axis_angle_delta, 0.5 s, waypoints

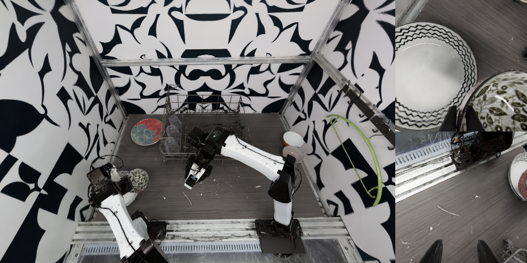R 158 85 216, -33 45 -83, 47 84 26, 35. L 167 393 131, 50 9 -86, 48 -86 19, 9. Camera -129 63 888, 63 -1 -78, -2 -100 0

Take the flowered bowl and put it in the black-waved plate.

right position: 0.1 0.1 -0.1; rotation: -0.71 0.02 -0.70 0.1; gripper: 3.6
left position: -0.8 9.7 -3.2; rotation: -0.16 -0.31 0.94 11.5; gripper: 0.0
